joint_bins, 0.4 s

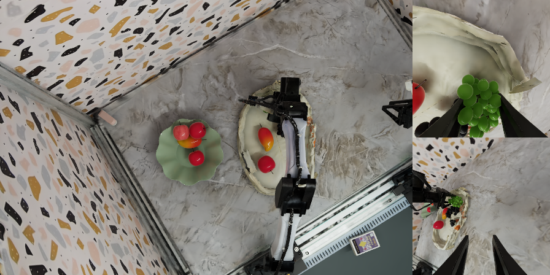R joints -4 49 38 -35 -24 20, 261 -260 172, 68 34 -64, -4 -86 -50, 38. L joints -34 142 125 -61 -4 -79, 455 24 43, 24 -8 -97, 69 -68 23, 52. Camera 335 385 1430, 11 -7 -99, -50 -86 0

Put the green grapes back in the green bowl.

128 128 128 128 128 128 106 130 119 146 107 129 130 131
